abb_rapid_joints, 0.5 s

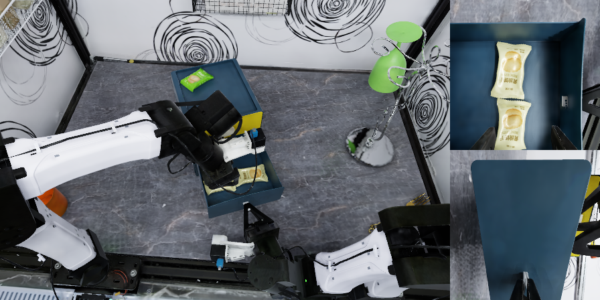R joints 93 87 12 48 69 -66, 142 -45 118, 91 38 -16, 14 8 99, 4. L joints -52 88 72 -49 8 15, 208 5 169, 14 -41 -90, -93 -36 2, 53. Camera -117 -7 763, 54 4 -84, 7 -100 0
T_ROB_R: MoveAbsJ [92.8,87.4,12.3,48.4,68.6,-65.6], vmax, fine, tool0;
T_ROB_R: g_MoveTo 4.3;
T_ROB_L: MoveAbsJ [-52.2,88.3,71.6,-49.2,8.2,15.0], vmax, fine, tool0;
T_ROB_L: g_MoveTo 52.7;

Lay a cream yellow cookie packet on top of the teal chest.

T_ROB_R: MoveAbsJ [92.8,87.4,12.3,48.4,68.6,-65.7], vmax, fine, tool0;
T_ROB_R: g_MoveTo 0.0;
T_ROB_L: MoveAbsJ [-51.6,88.6,72.5,-46.6,8.3,15.7], vmax, fine, tool0;
T_ROB_L: g_MoveTo 53.7;
